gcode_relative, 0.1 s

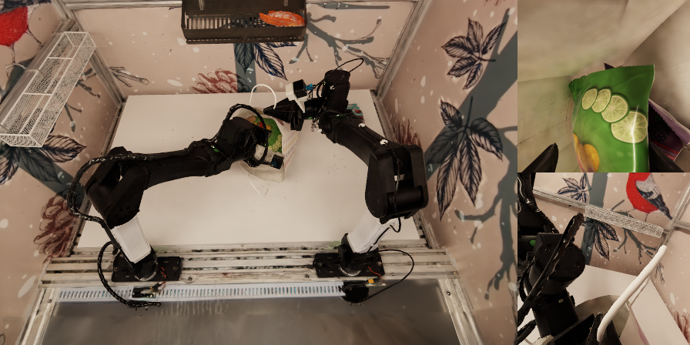R 349 -72 308, -3 100 -1, 97 3 25, 2. L 361 -63 154, 61 -58 -54, -45 30 -84, 74. Camera -182 -43 855, 52 0 -85, -2 -100 -2

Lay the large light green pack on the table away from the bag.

T1 G91 G1 X0.0 Y0.0 Z0.0 A0.0 B0.0 C0.0 S0.3
T2 G91 G1 X0.0 Y0.1 Z0.8 A0.0 B0.0 C0.0 S73.7
